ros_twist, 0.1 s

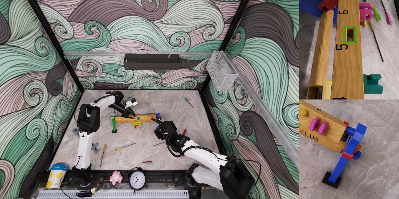R 286 -149 137, 80 15 -59, 39 -86 32, 87. L 381 47 104, -29 -82 -49, -83 -4 55, 26. Camera -134 -53 896, 65 -1 -76, 0 -100 1

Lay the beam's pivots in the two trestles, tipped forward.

right_twist: {linear: {x: 0.000, y: 0.000, z: 0.000}, angular: {x: 0.00, y: 0.00, z: 0.00}}
right_gripper: {position: 0.087}
left_twist: {linear: {x: 0.001, y: -0.031, z: -0.002}, angular: {x: 0.00, y: -0.13, z: 0.01}}
left_gripper: {position: 0.000}
